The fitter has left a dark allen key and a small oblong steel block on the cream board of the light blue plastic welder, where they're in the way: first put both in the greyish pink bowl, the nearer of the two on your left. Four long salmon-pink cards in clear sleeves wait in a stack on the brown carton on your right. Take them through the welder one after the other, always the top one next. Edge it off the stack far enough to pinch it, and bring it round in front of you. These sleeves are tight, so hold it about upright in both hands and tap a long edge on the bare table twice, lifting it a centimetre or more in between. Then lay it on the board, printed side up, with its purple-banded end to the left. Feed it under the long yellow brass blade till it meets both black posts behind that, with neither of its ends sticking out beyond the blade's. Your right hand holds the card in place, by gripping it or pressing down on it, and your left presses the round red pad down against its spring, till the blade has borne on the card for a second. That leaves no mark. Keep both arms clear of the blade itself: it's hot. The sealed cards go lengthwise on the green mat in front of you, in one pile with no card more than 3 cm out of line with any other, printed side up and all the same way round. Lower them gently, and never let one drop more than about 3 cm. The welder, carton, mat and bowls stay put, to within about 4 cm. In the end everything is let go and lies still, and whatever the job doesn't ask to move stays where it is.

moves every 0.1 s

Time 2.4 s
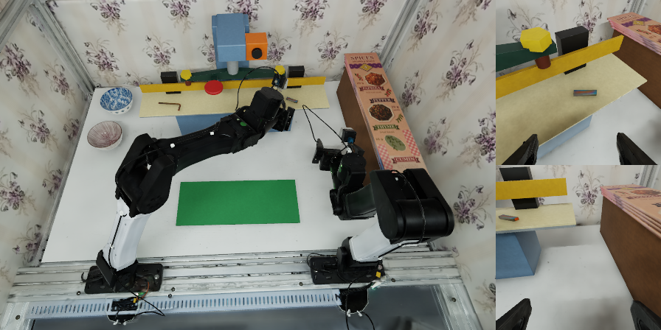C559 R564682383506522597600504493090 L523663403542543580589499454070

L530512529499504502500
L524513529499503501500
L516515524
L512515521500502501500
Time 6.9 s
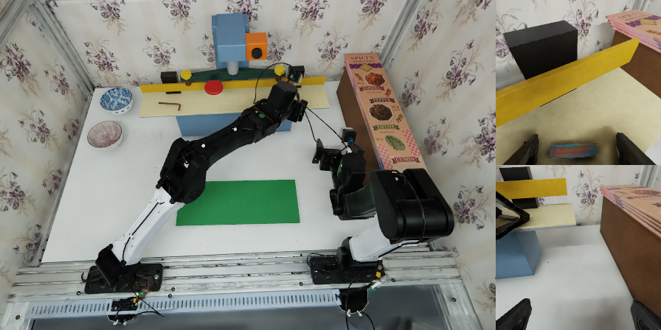C559 R564682383506522597600504493090 L537673421545540580587498452069

L498507500
L498507500
L498506500
L498506500
L498506500
L498506500
L498506500499500502478
L498506500499500502478
L501506498499501501482
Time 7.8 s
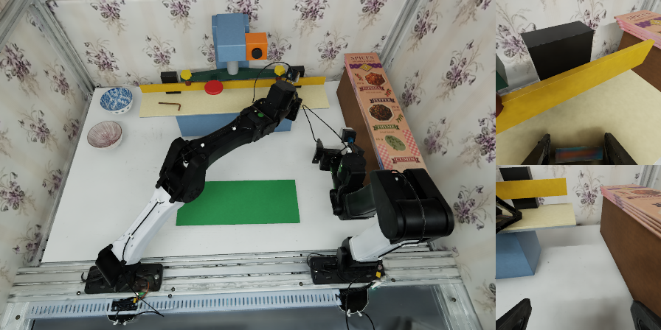C559 R564682383506522597600504493090 L534674422542540582589499455046

L506506494499503501493
L506506494498503501486
L507506494498503501489
L506506495498503501492
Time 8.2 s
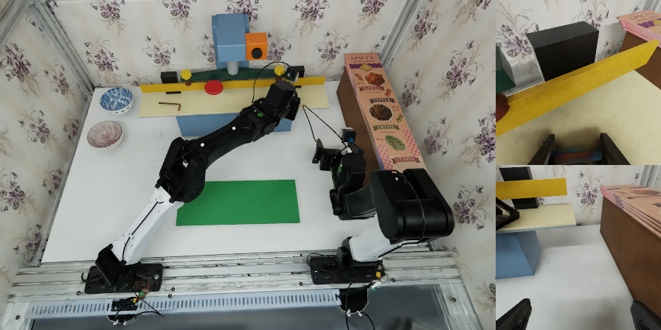C559 R564682383506522597600504493090 L534674423541540582590499455039

L504505496498503500492
L504505496499503500492
L504505496499503500490
L504505496
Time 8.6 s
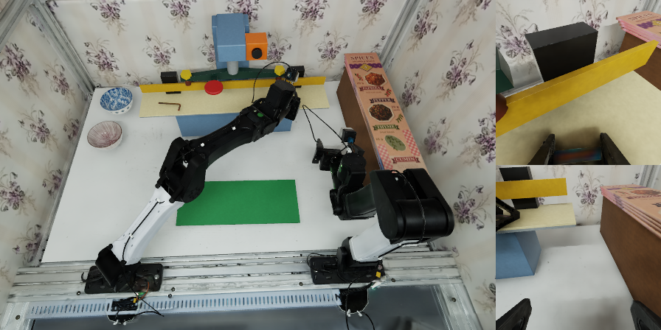C559 R564682383506522597600504493090 L534674423542540582589499455039

L503505496
L503505496
L502505496
L502505496
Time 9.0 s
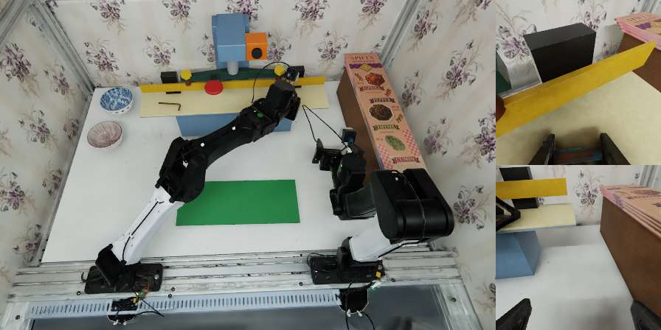C559 R564682383506522597600504493090 L534674423543539582589499454039

L502505496
L502504496
L501504496
L501504496
L501504496
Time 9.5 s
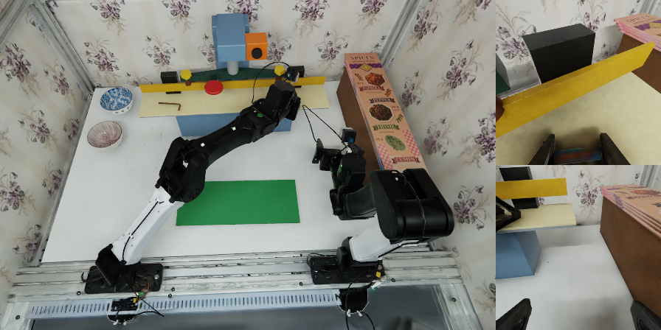C559 R564682383506522597600504493090 L535673423543539582589498454039

L501504496
L501504496
L501504496
L498494492
L495484488499500500490
L485475475
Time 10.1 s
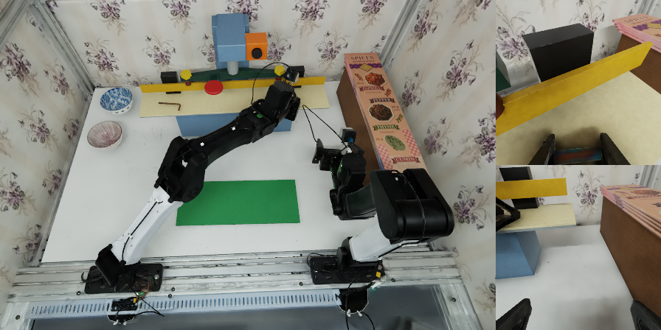C559 R564682383506522597600504493090 L534673423544538581588498453039

L476466464
L466461452497499502490
L461457448498497500490
L452455445499496500490
